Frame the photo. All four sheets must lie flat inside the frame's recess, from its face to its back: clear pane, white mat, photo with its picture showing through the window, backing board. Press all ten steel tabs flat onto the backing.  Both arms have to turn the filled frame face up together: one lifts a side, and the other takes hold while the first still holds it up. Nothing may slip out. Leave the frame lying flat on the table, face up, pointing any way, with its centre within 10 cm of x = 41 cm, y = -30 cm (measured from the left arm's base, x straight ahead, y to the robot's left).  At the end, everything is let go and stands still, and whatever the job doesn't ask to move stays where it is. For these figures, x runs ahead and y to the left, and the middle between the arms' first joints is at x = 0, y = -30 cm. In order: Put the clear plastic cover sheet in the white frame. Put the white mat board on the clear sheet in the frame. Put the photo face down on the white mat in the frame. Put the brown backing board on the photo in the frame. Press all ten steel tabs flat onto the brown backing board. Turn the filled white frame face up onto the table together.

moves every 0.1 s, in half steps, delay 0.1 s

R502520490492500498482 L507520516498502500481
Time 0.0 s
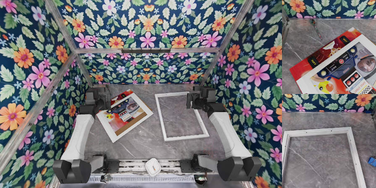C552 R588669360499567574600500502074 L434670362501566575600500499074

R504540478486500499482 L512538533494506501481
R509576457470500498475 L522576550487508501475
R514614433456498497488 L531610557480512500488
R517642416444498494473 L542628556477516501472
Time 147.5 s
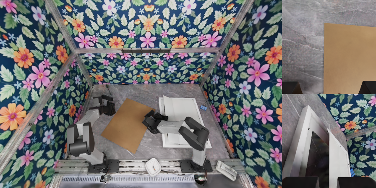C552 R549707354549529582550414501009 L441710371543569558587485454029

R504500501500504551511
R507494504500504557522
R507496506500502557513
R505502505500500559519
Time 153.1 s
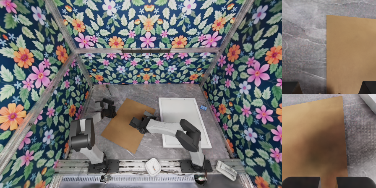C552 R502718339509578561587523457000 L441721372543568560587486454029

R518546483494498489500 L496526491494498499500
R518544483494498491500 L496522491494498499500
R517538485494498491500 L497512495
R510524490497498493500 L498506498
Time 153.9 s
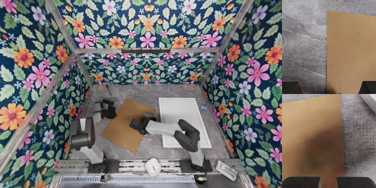C552 R503721338511578562588521457000 L441723371543568559588484455029

R510522490493500494500 L498506498
R510522490493500494500 L498506498
R510522490493500496500 L498506498
R510522490493500496500 L498506498
R510522490493500496500 L498506498
R510522490493500494500 L505506495
R510522490493500494500 L512506490
R510522490493500496500 L519506488
R510522490493500496500 L522506484
R510522490493500494500 L526506481
R510522490493500494500 L531506478494502501500
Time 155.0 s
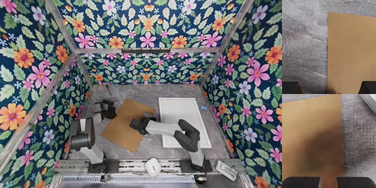C552 R503721338511578562588521457000 L441723371542567561589486456029

R510522490493500496500 L535504477494502499500
R510522490493500496500 L540504476493504496500
R510522490493500494500 L540504474493504494500
R510522490493500494500 L540504474491506492500
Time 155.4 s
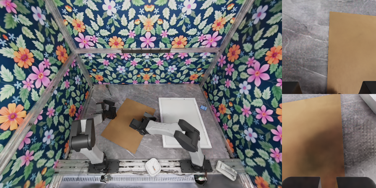C552 R503721338511578562588521457000 L441723371538568563590489457029

R510522490493500496500 L543498472491508492500
R510522490493500496500 L543490472492508490500
R510522490493500494500 L545484471490508488500
R510522490493500494500 L544478474489508483500
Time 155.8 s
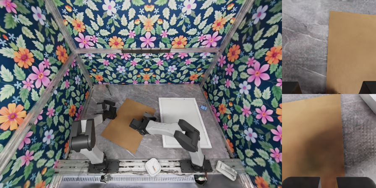C552 R503721338511578562588521457000 L442723370537569562590489458030

R510522490493500496500 L539468479490508480500
R510522490493500496500 L535460487491508476500
R510522490493500496500 L529454496492508470500
R510522492493500496500 L529452500492508461500
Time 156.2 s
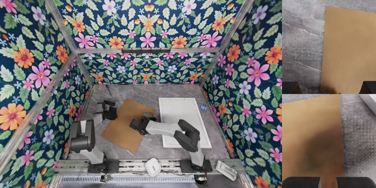C552 R503721338511578562588521458000 L443723367540572557590483459030

R509522494495500497500 L532454505497510467500
R509522494495500497500 L535458507501510474500
R509522494495500497500 L533460507504510480500
R509522494495500497500 L526462512505508487500
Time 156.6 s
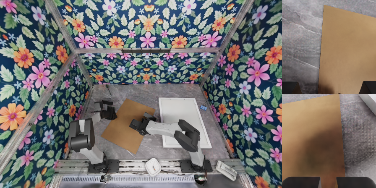C552 R503721338512578562588521458000 L444722366548570553587471460030

R509522494495500497500 L519464516506506491500
R509522494493500496500 L514464519508504493500
R509522494493500496500 L510468520509502498500
R509522494495500497500 L508478512506502499500
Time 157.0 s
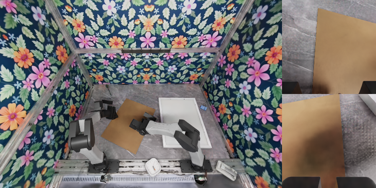C552 R503721338512578562588521458000 L446719366552567552585467459030

R509522494495500497500 L505486505
R509522494495500497500 L504488503
R509522494493500496500 L499490504
R509522494493500496500 L500490502
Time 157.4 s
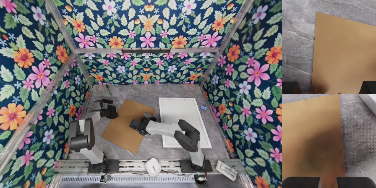C552 R503721338512578562588521458000 L446718367553567553584466458030

R509522494495500497500 L500492502
R508522493495500497500 L500494502
R509522494495500497500
R509522494495500497500
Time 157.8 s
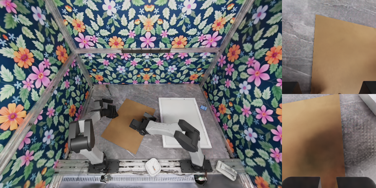C552 R503721338512578562588521458000 L447717367553566554584467457030

R509522494493500496500
R509512494493500496500 L487502503504498509500
R509502494495500497500 L474504505507498516500
R508492493495500497500 L464506507511496525500
R508482493495500497500 L458508508512496529500
R517480487494496499500 L469522502511496527500
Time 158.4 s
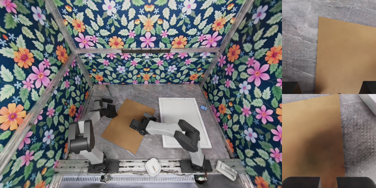C552 R503721338512578561588520457000 L444716369548567556586474457030

R523476478496494501500 L485538493506496522500
R523482480496494501500 L493550482499498514500
R515486485498494500500 L497552477494498509500
R506492493 L492550480494498507500
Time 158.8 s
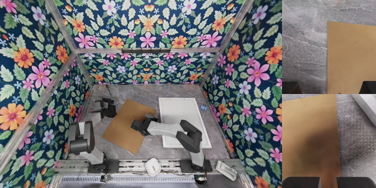C552 R506721336513579560588518457000 L443717371542567562589485456030

R506500493 L494552480493500505500
R506506493 L495554476491500504500
R506514493 L497556475489500504500
R506518493496496499500 L497552475489500504500
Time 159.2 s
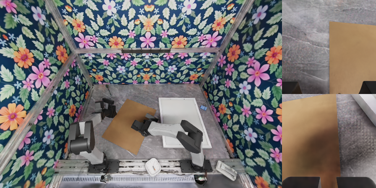C552 R506721336512578561588520458000 L442718371541566563589487456030

R506522493496496499500 L497548475489500504500
R505522495495496497500 L497544477489500502500
R505522495495498497500 L497544477489500502500
R506522493495498497500 L497544477489500502500
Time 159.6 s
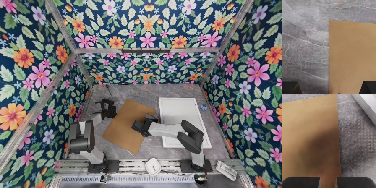C552 R506721336511578562589521459000 L442719371540566563589487457030

R506522493495498497500 L497544477489500502500
R506522493493498496500 L498536479489500502500
R508522493493498496500 L496520489
R506522493495498497500 L497510495
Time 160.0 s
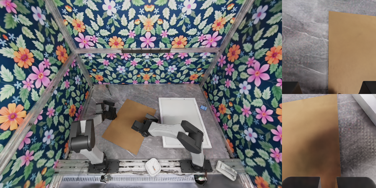C552 R506721336511578562589521459000 L442723369540568561589485457029

R506522493495498497500 L497508495
R508522493495498497500 L497508495
R508522493493498496500 L497508495
R508522493493498496500 L497508495
R506522493493498496500 L497508495
R506522493493498496500 L497508495
R506522493493498496500 L497508495
R506522493495498497500 L497508495
R506522493493498496500 L497508495
R508522493493498496500 L503508495
R506522493493498496500 L508508493
R506522493493498496500 L515508489
R506522493493498496500 L519508486
R506522493495498497500 L526508485
R506522493493498496500 L530508482
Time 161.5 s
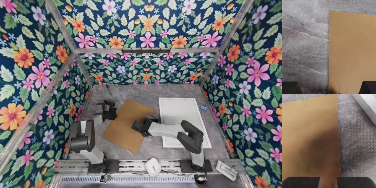C552 R506721336511578562589521459000 L442723369538569562590489457029

R508522493493498496500 L535508479495502495500
R506522493493498496500 L542508476493502492500
R506522493495498497500 L544508474494504489500
R506522493493498496500 L542508474492504488500
